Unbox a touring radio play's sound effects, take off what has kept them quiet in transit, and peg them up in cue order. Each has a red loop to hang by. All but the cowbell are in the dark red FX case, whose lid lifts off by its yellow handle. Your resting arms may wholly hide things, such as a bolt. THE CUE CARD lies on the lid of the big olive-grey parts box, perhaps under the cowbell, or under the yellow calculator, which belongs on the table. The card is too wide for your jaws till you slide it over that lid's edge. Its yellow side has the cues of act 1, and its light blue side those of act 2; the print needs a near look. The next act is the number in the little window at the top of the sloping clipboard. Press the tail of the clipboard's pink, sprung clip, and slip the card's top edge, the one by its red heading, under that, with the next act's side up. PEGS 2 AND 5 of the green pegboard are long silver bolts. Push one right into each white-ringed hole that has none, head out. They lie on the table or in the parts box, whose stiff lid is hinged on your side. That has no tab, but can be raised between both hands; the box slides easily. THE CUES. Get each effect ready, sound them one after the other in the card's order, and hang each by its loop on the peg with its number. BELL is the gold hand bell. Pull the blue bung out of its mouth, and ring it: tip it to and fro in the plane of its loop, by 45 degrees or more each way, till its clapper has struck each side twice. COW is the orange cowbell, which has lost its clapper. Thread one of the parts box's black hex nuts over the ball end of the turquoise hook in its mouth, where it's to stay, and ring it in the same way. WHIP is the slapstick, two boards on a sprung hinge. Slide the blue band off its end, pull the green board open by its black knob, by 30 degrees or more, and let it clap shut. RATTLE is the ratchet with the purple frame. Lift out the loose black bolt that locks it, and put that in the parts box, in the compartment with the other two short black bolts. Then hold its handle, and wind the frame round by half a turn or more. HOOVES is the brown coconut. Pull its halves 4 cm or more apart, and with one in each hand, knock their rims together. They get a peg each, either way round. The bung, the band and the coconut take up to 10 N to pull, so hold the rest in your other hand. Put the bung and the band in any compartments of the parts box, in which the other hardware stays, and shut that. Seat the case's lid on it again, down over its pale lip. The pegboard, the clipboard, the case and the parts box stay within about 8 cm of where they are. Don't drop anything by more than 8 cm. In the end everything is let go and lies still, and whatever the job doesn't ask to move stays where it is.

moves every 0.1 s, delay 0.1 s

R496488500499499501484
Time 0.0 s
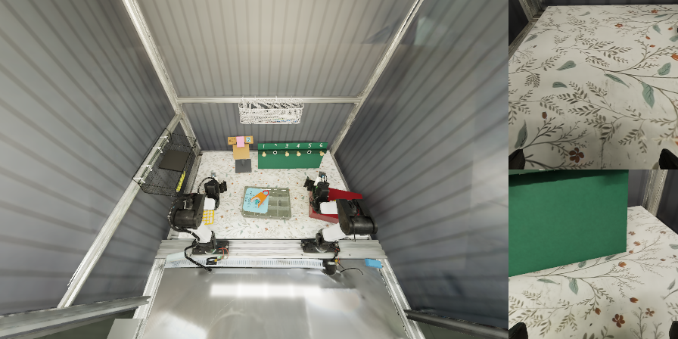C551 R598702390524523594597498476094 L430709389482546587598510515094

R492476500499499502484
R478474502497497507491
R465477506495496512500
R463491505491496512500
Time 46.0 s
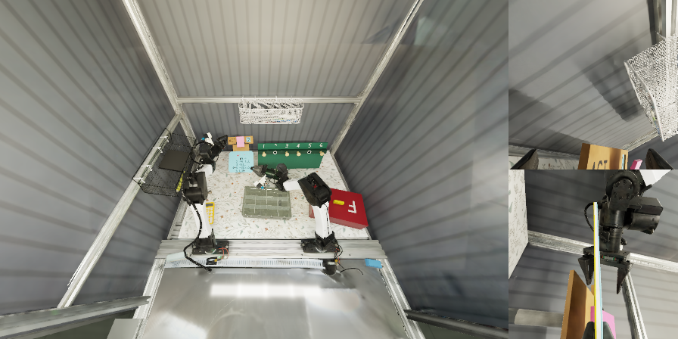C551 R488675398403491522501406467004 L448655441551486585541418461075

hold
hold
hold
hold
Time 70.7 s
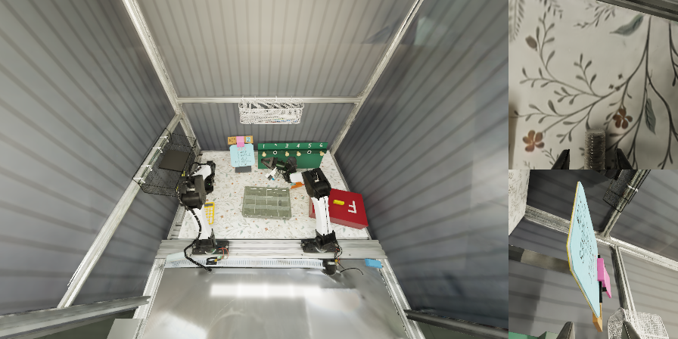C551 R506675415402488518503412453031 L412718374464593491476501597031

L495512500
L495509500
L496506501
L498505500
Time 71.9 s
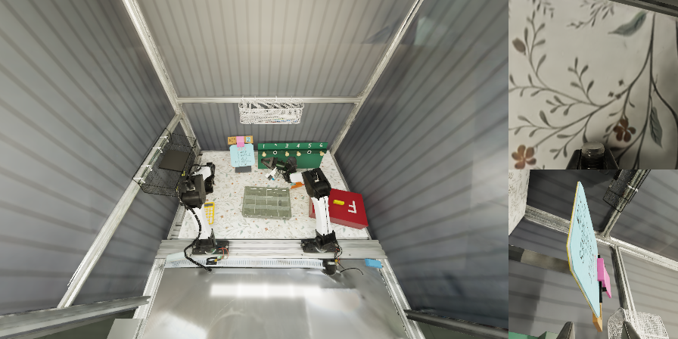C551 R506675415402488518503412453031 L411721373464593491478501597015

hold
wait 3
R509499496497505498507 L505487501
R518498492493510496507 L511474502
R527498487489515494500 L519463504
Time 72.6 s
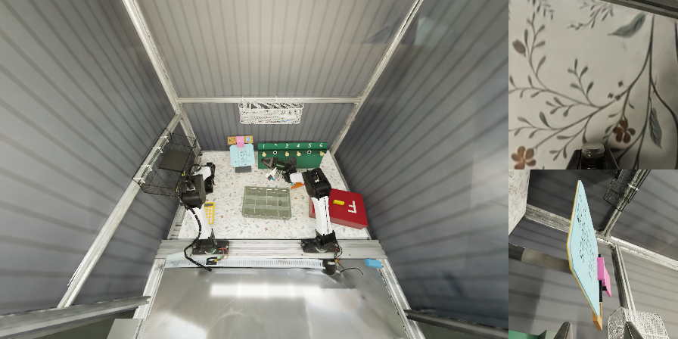C551 R506675414403488520501411454036 L410720373464593490477501597015

R532496488487518494500 L525453507
R533501490486519493500 L533454506503501499490
R533509491484519492500 L537458503504501498490
R525515495485515493500 L529466499504500497490
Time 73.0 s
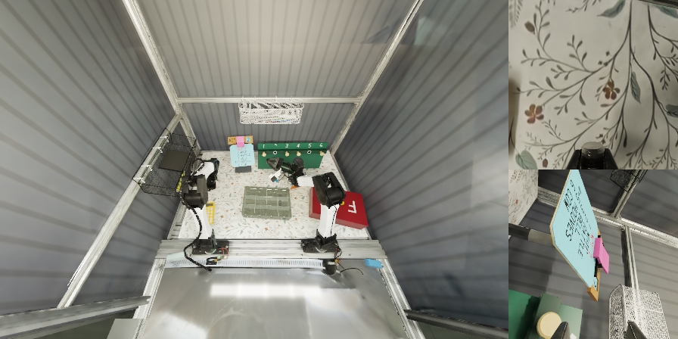C551 R518669408408496539489408463038 L419711377463592491481502598015

R523518495485513494500 L533468502508501495490
R522519494485513494500 L539469507512503492490
R523519491484513494500 L545470510515505490490
R524514490485513494500 L550471513516506489490
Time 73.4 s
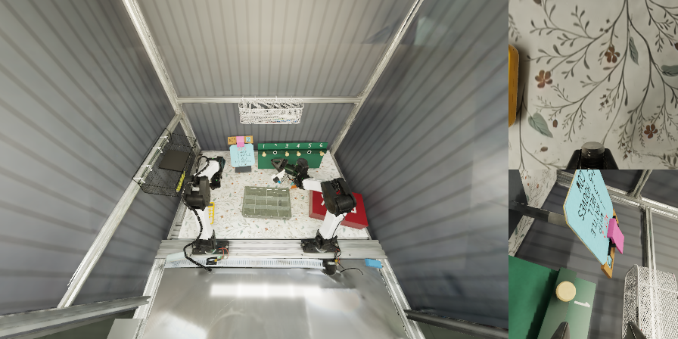C551 R525670407414505551480405476038 L428707377464593497485497599015

R524512490486513494500 L552474514517507488490
R525516489485513494500 L551476514516506487490
R518520492487509495500 L537480510513504489490
R518521491487509495500 L537479511513504489490
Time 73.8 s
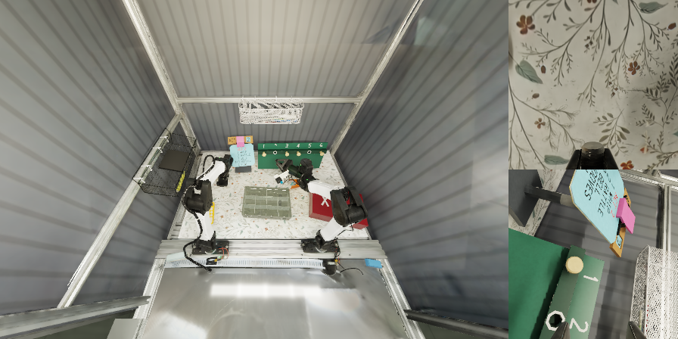C551 R531668404421512560474405485038 L441703380470595509493488599015

R519521490486510494500 L542478512514505488490
R523518487485512494500 L548476514516507487490
R518514490488509496500 L540477511514505489490
R518516490488509496500 L541476511515505488490
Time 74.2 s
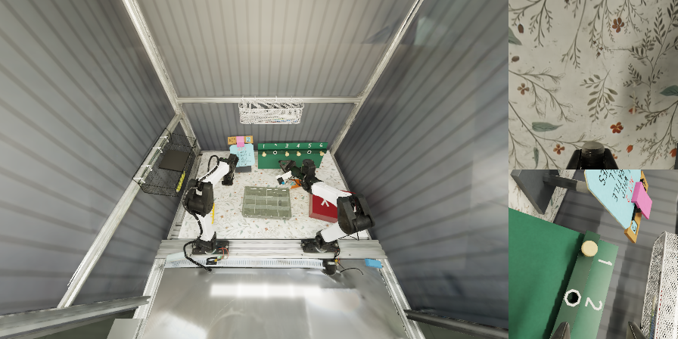C551 R537668402428520567469405495038 L451702383477595519498480598015

R519522490486509496500 L543475513515506488490
R521522488484511495500 L549473515517507486490
R516518490487508497500 L540474513514506488490
R513517491488507498500 L542472513515506487490
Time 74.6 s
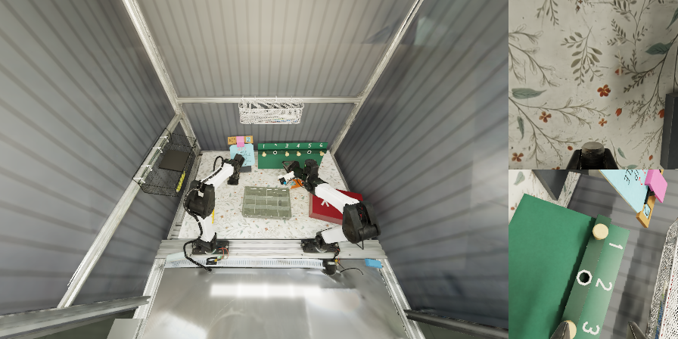C551 R544668399437528573464407506038 L463700386485594530505471595015

R512518492489506498500 L544471514516506486490
R513516492489507498500 L550469516518507485490
R510512493491505499500 L541470514515506487490
R506511495486507510500 L544469514515507486490
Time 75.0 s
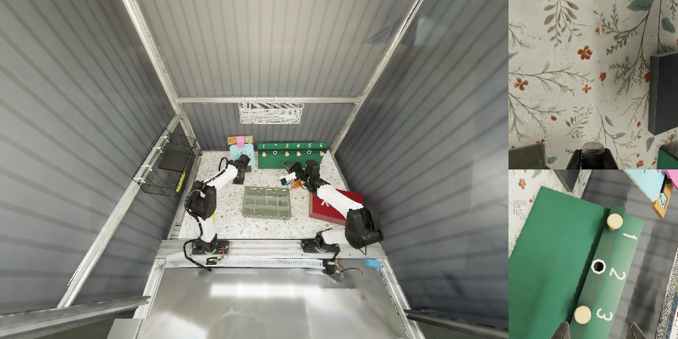C551 R547670397442534574463408513038 L472698388491592538508463593015

R503511497480510521500 L546467516516507485490
R501510499476513530500 L552465518518508484490
R500508499481511525500 L543467516516507486490
R500507499480511527500 L547467516516508485490
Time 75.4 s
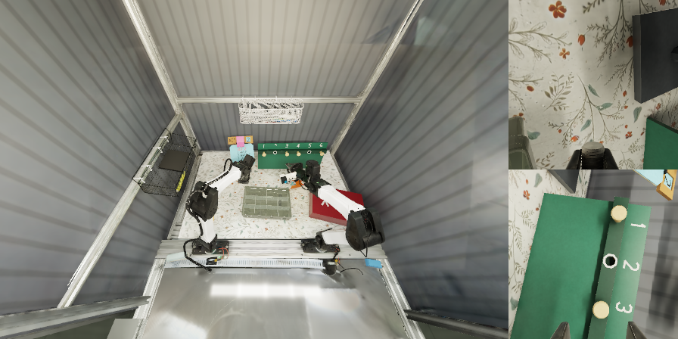C551 R548672396444535575479406529038 L482696390499589546512454588015

R499506499478513530500 L549466517516508484490
R499506499475515535500 L555465519518509484490
R499506499480511527500 L545468517515507486490
R499506498479511528500 L549469517515509485490
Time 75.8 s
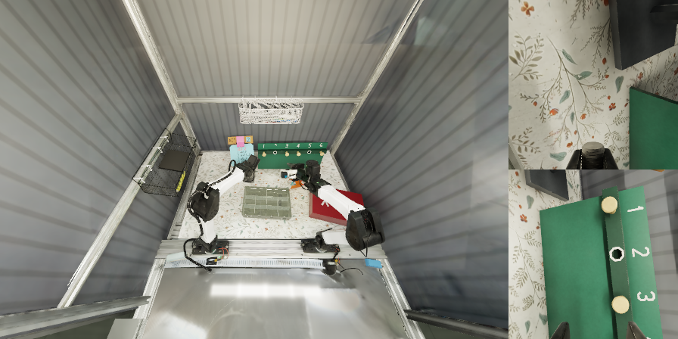C551 R549673396445534576513413547038 L494693393509583555515444581015

R498506498478512531500 L551468520516509485490
R498506498475514535500 L558465522518510484490
R498506499480511527500 L548466519515509486490
R498506499480511528500 L553461519517510485490
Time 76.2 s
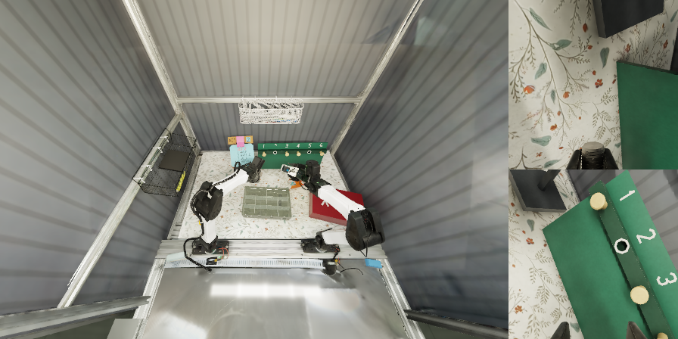C551 R548674395446533577537427557038 L502693395516579560516438577015

R498506499478512531500 L555457520518511484490
R498505499475514535500 L561455523520512483490
R498505499480511527500 L550458520517510484490
R498505499480511528500 L552456517517510484490
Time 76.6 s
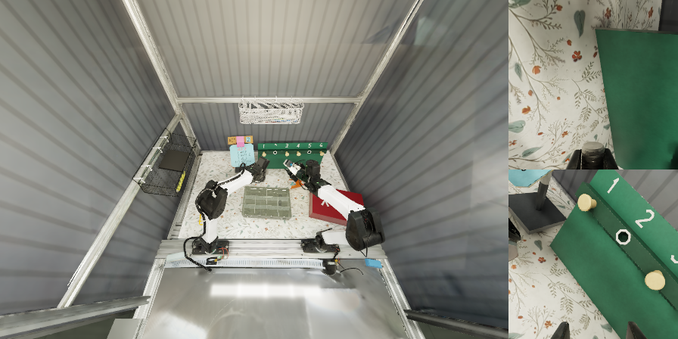C551 R547675394447532578562451562038 L513691399524572565517431570015

R498505499480511529500 L551454516517510484490
R498504499480511529500 L553453517518511484490
R498504499482510527500 L550453515517511484490
R498504499486507520500 L540455512515509485490
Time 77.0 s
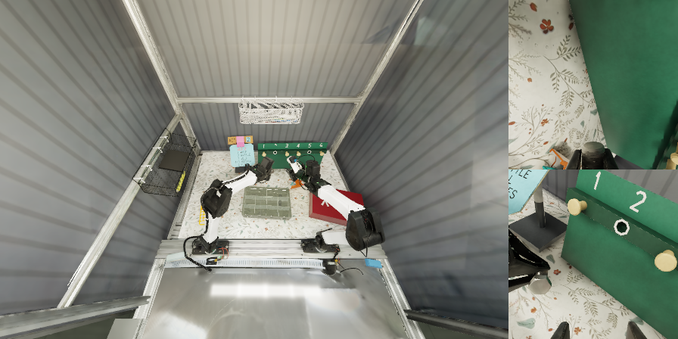C551 R547676393448532579578479559038 L522690401532565569518425563015

R498504499486507520500 L536455512514508486490
R498504499486507519500 L534454511513507486490
R498504499487507519500 L534455511513507487490
R498505499488506517500 L533456508512508487490
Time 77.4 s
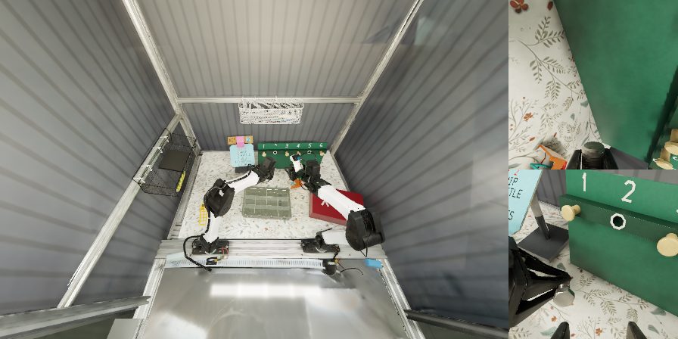C551 R546676393450533580585500553038 L527689403536561570517421559015

R498504499489505516500 L532457507512508487490
R498504499489505515500 L531456507512507487490
R498504499489505515500 L531456508512507487490
R498504499490504513500 L530455507512507487490
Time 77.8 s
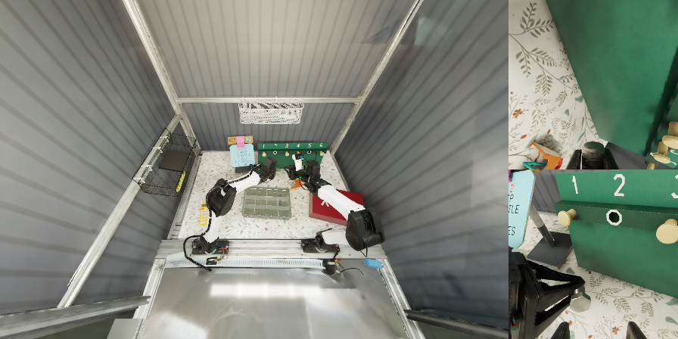C551 R545675393450533580587519546038 L531688404539558571517419557015

R498504499493502510500 L527456506511506488490
R498504499495501506500 L524457505511506488490
R498504499497500504500 L522457505510505489490
R498504499498499503500 L521458505510505489490
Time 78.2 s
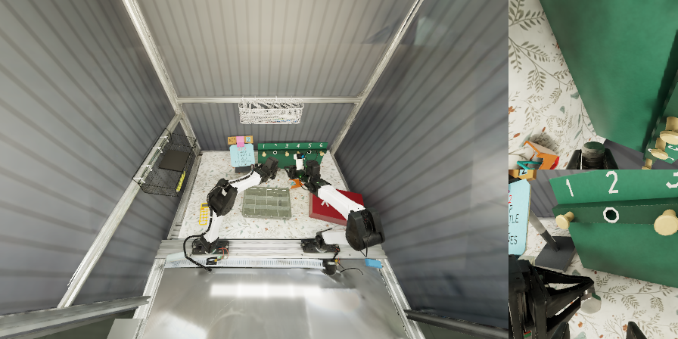C551 R545675392451533580587526542038 L532688405541557571517418555015

R498504499498499502500 L520459504509505489490
R498504499 L520459504509505489490
R498504499 L518462504509505490490
R498504499 L513470503507503492490
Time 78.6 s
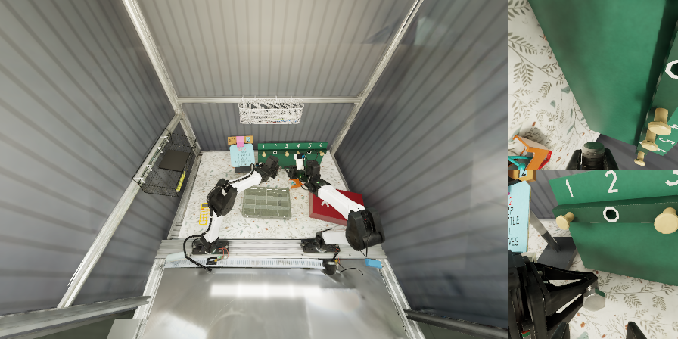C551 R545675392450533580586528542038 L536683405546552572514415551015

R499504500 L507481502505502495490
R499504500 L502487501503501497490
R500504500 L500491501
R500504500 L499493500
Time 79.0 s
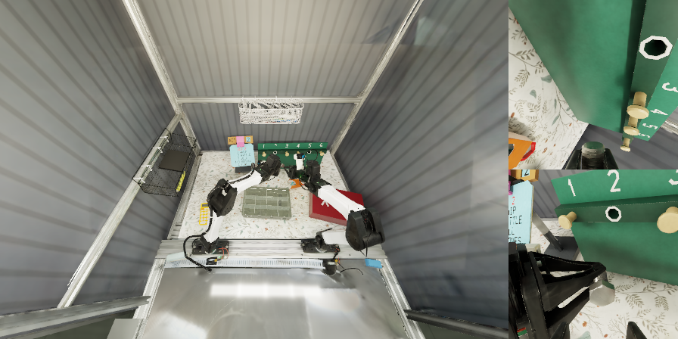C551 R544675392450533580586529542038 L538679406549547573512413548015

R500503501 L498495500
L498495500
L498495499
L499495499
